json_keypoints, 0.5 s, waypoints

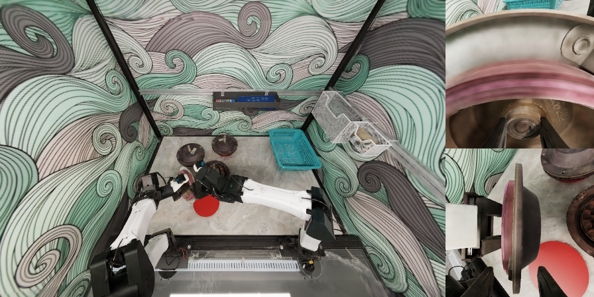R 213 181 206, 34 65 -68, 55 -72 -42, 44. L 257 236 144, 54 -72 -44, -84 -50 -22, 37. Camera -55 60 795, 65 0 -76, 0 -100 0
{"right": {"points": [172.8, 102.5, 286.7, 195.8, 204.2, 219.2, 231.2, 158.0, 192.1]}, "left": {"points": [192.0, 322.3, 196.2, 233.4, 222.0, 137.5, 281.1, 250.6, 150.0]}}

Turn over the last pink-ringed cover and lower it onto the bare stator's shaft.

{"right": {"points": [174.2, 104.4, 289.0, 199.9, 205.2, 222.2, 232.5, 162.2, 196.6]}, "left": {"points": [191.9, 322.2, 196.2, 248.9, 231.3, 141.6, 265.6, 241.3, 146.0]}}
